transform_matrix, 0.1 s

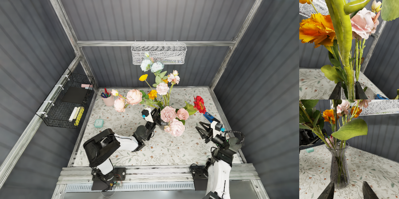R 211 -248 226, 73 69 4, 69 -73 0, 41. L 309 1 261, 87 -42 24, -48 -80 36, 18. Camera -123 56 894, 63 -1 -78, -2 -100 0
right matrix: -0.027 0.688 0.726 0.211 -0.023 -0.726 0.687 -0.248 0.999 0.002 0.035 0.226; gripper: 0.041
left matrix: -0.039 -0.483 0.875 0.309 0.425 -0.800 -0.423 0.001 0.904 0.355 0.237 0.261; gripper: 0.018

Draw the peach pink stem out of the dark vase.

right matrix: -0.027 0.688 0.725 0.211 -0.023 -0.725 0.688 -0.248 0.999 0.002 0.035 0.226; gripper: 0.040
left matrix: -0.042 -0.498 0.866 0.310 0.428 -0.792 -0.435 -0.003 0.903 0.353 0.246 0.265; gripper: 0.007
